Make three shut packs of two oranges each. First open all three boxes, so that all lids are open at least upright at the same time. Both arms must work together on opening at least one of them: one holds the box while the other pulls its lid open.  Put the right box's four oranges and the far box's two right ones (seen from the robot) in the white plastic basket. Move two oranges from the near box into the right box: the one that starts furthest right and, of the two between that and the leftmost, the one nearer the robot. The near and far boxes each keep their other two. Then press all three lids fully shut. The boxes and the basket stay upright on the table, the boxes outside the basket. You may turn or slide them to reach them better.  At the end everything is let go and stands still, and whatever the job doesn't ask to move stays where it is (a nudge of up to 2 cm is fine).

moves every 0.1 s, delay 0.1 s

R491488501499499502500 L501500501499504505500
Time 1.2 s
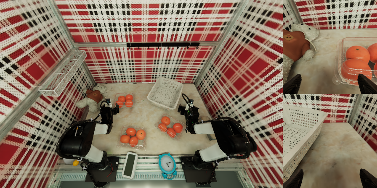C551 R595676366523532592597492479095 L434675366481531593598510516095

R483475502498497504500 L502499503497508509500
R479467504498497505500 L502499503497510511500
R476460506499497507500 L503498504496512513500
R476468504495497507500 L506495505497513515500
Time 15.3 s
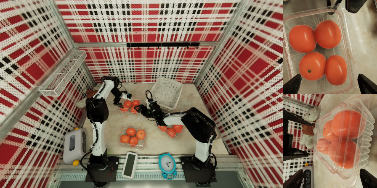C551 R491679356422540548549587507095 L465676367541590484469498405095

R546504509499505495500 L472489489505500495500
R548503509499505495500 L474486486511501493500
R537495506499504495500 L487484480518498494500
R525488503499504495500 L499483482524494494500
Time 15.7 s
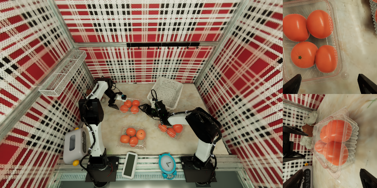C551 R501678358422539549548587507095 L456674362544589488472501404095

R517488498501498496500 L507486481526490495500
R516494495503493496500 L509487488527487495500
R515502492504488496500 L514492495526485496500
R517505492506487497500 L519496500526485495500
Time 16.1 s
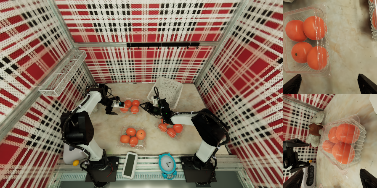C551 R502671357418534545545588515095 L456670350545588512481523404095

R515503490507485498500 L528501505525485495500
R512502490508485499500 L529503510523484496500
R511503492506489498500 L522500517519486497500
R510506494504492497500 L516500522517487498500
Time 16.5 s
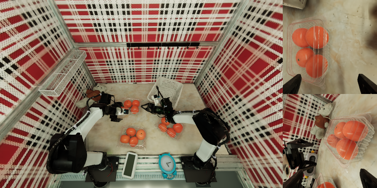C551 R504667354409527532537587533095 L466673343546581536494543410095

R511510495501495497500 L511500524514488498500
R512512498500497496500 L510503520512490499500
R512513500499499496500 L510501517511492499500
R512515501498500495500 L507499516510493499500
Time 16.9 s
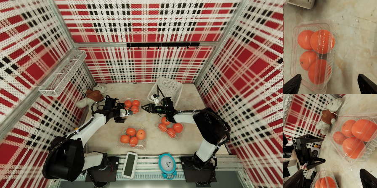C551 R504665352406523526533585541095 L470676345543578545501550413095

R512516502497500495500 L506498515509493499500
R512516503497501495500 L506498514509494500500
R512516504497502495500 L506499512508495500500
R511516504496502495500 L506499511508495500500
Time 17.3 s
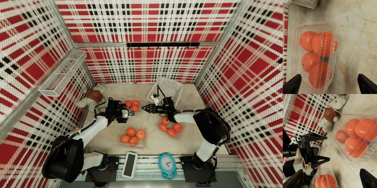C551 R504665351405522522530584545095 L472678347541575551505554416095

R511517505496503495500 L503497511507496500500
R511517506495504495500 L502495511506497500500
R511517507495505495500 L500494511505497499500
R511517507495505495500 L500495509504498499500
